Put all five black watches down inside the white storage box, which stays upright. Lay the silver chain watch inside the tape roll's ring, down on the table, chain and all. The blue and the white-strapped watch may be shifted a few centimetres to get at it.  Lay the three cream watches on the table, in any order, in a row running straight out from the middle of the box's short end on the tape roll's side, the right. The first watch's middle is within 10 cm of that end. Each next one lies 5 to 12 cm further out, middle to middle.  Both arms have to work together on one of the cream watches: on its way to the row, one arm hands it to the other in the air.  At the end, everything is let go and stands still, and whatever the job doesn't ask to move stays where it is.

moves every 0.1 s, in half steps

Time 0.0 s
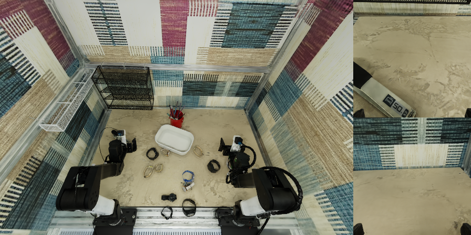C551 R580694359506512599600502494094 L422707366496544590600501504093

R498502471489500501500 L507536439466506501500
R496504443479498500500 L515574379433512503500
R478530395445484496494 L531540343430526509500
R460568367413470491494 L545502333439540513500
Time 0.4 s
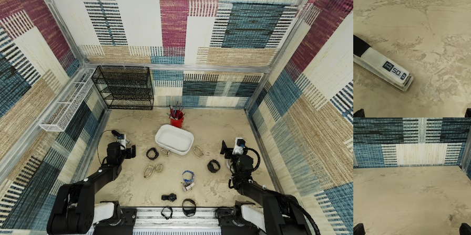C551 R579688351504516599600501496090 L424708353499560580600503498093

R451590374396458487489 L559488339449558519491
R442606384383450483492 L572496345453570522491
R439590390382442481487 L578512356450578526488
R438570393386438481491 L580516364452580525493
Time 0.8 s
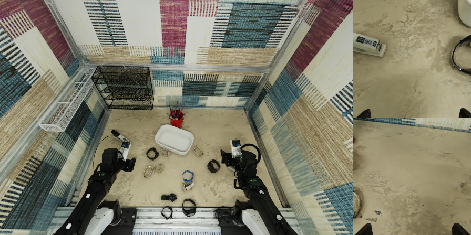C551 R573694341489553584599496515075 L433703333515573567594511467080

R438550397395436485486 L577510370457580526490
R441550402403438486491 L573504377462580526493
R444548403406438488486 L573498379464578527489
R443538406411438488491 L571494385467576527493
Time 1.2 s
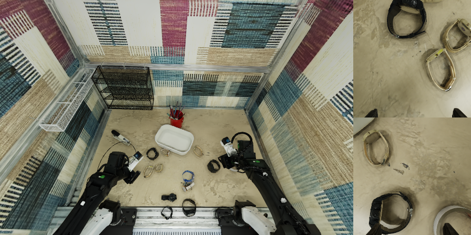C551 R565699332477585546590501543057 L446704316528585545571513431067

R444514419423440490487 L569494386470576528490
R445506430429442492491 L564496389474574531493
R454504438439452493491 L562496390476576531489
R466504448449462494495 L560498391477576533493
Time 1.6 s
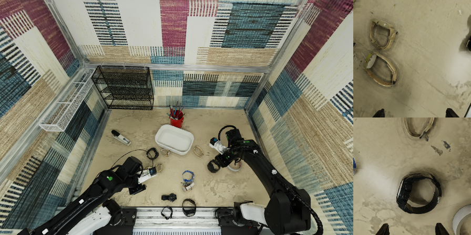C551 R557701327475596511576513563044 L460703299531593520531510406055

R480498456465476499500 L557494393480578534490
R491496464478486501500 L555492394482578533493
R495494471485492502500 L554492395483580535489
R494492476489494501500 L551492394483580535493
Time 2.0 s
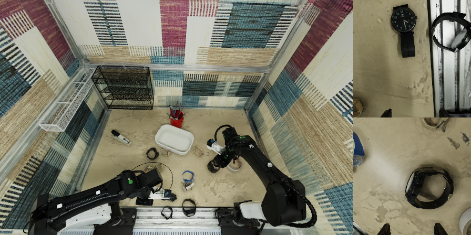C551 R556702324476597501573517567042 L472703281519598499485502401042

R492492482490496503500 L552492400484578534490
R493492483492496502500 L553490402486576533493
R493494488493498504500 L546490417488562527493
R494498490495498503500 L537490431489548522500
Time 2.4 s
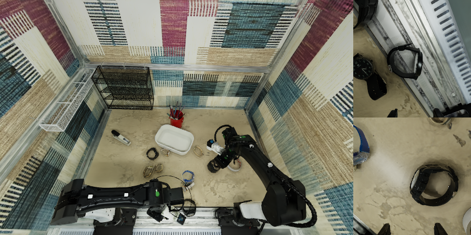C551 R556701323475597499572519567042 L483703269504600491451494413033

R496500493 L511490457492528514500
L494490476492514511500
L482490487494506510500
L483490489494504510500
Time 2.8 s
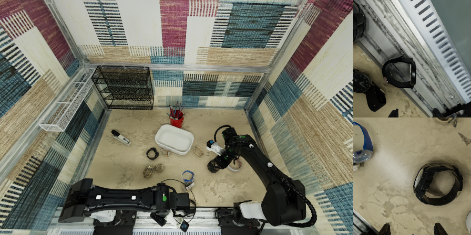C551 R555701322474597497571521567042 L486704265499599490443491418031

L484490488495504507500
L485490490495504507500
L488492491495504507500
L491494491496502505500
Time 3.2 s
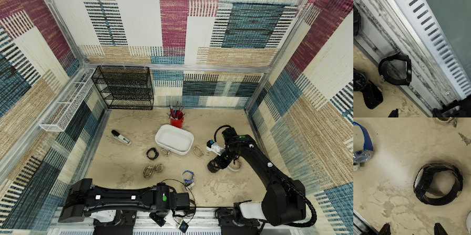C551 R555701322474597497571521567042 L485702264497599488443488419031

L494498494
L496502497
hold
hold
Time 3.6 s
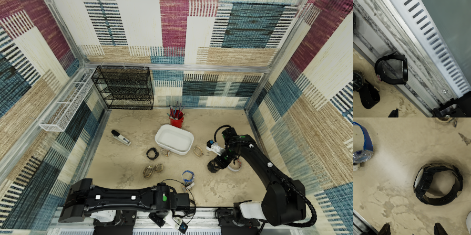C551 R555701322474597497571521567042 L484702264496599487442487419031

hold
R502506520504526500500 L522526506502502495500
R502512536507552501500 L541550512502504487500
R502524540508562502500 L538574511502502487500
R503536535509564504500 L524588510502500492500
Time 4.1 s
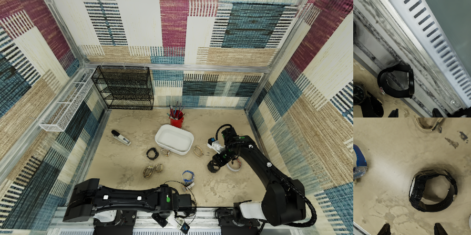C551 R555702325473596502580521556042 L487707264497599487440488421031

R499552523508550502500 L512580505502500495500
R495564516507536501500 L510572501
R492566514506522499500 L504558500501500497500
R490568510505514497500 L496550500502498499500
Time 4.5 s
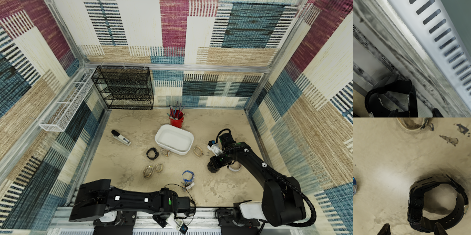C551 R553713325472596507589523541042 L486720263495599487440486421031

R494562506500510496500 L498534501
R498558497497506495500 L499520503
R503538498499506494500 L504510503
R507524501502506495500 L504508503
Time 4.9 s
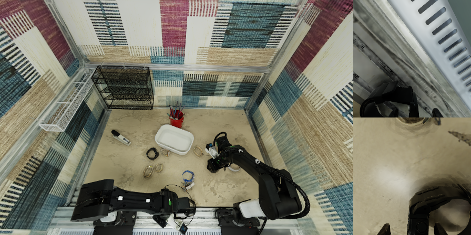C551 R551720325473596505589523539042 L486722263496599487440487421031

R508512502502506495500 L499508503
R509510500502506495500 L499508503
R511510496499504494500 L497508502501498502469
R511512496499504494500 L498504501501500502469
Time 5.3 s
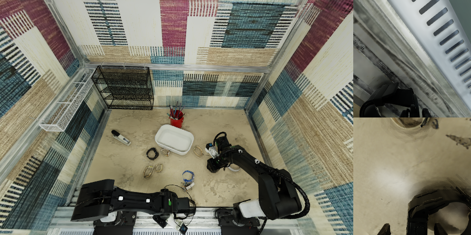C551 R551720325473596506589522539042 L486723263496599487440487421010

R509510495 L498502501501500502487
R507508496 L498504501501500502493
R503504498 L498504501500500500493
L498504501500500500493
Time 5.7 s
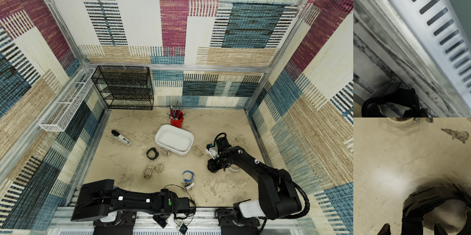C551 R552721325475597506590521537042 L486722263496599487440487421008

R500500500500500500460 L498504501
R500500500500500500460 L498504501
R500500500500500500480 L498506501
R499500498498500501481 L498506501
R499500498498500501481 L498506501
L472478499500500512493
L446450498499500523493
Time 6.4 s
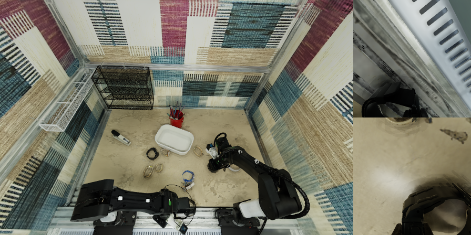C551 R552721325476597506591520537020 L485722263495599487440486421008

L461408499499498519493
L485368502501496506493
L521362541503476489493
L528376578504458482493
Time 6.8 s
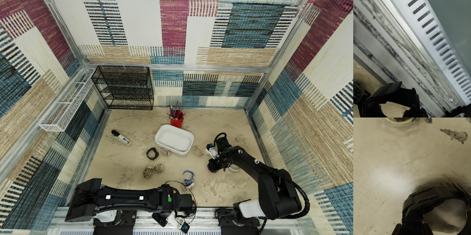C551 R552721325476597506591520537020 L487706266496599487444487418008

L508426621502436492493
L496462642501424497493
L494482645500420500493
L500488644498420501493
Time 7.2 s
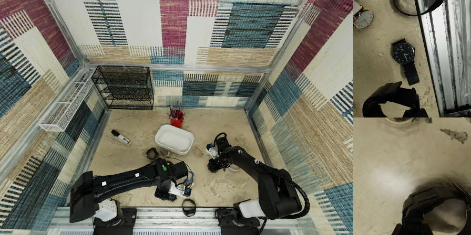C551 R552721325476597506591520537020 L488700289504599488481489402008

L507490645499420498493
L511488647500418496493
L510486645499418494493
L514486648501418493493
